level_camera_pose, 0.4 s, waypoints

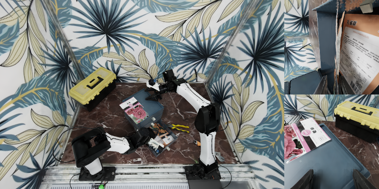R 40 657 531, -89 45 -4, -7 -4 100, 69. L 102 816 335, 69 50 52, -37 87 -33, 20. Camera 894, 1 78 63, 100 -1 0
R510664383411545496493496600069 L525704334569550552463587467020

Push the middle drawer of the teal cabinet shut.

R510667383412547495494500600069 L530705333559569542444573460043
